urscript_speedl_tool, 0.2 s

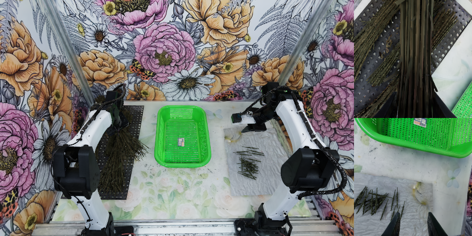R 307 643 510, -36 91 21, -12 -27 96, 37. L -267 713 549, -13 91 40, 80 -14 59, 46. Camera 865, 2 76 65, 100 -2 0

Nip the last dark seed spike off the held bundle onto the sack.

speedl(in_tool([0.000, 0.000, 0.000, 0.00, 0.00, 0.00]), a=5) # right
rq_move(152) # right
speedl(in_tool([0.090, -0.202, 0.050, -0.21, -0.16, 0.67]), a=5) # left
rq_move(247) # left
